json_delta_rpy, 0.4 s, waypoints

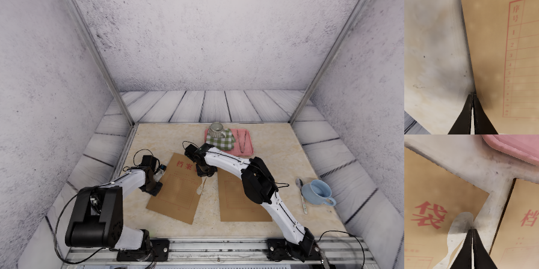R 347 29 19, 19 -16 -97, 15 -97 19, 0. L 254 319 14, 15 10 -98, -43 -89 -15, 0. Camera -61 60 802, 66 0 -75, 0 -100 -1

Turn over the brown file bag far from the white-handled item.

{"right": {"position": {"x": 32.0, "y": -5.7, "z": -3.1}, "rotation": {"roll": 0.4, "pitch": -6.7, "yaw": 1.9}}, "left": {"position": {"x": -29.5, "y": -10.4, "z": 5.1}, "rotation": {"roll": 0.8, "pitch": -0.9, "yaw": 15.5}}}
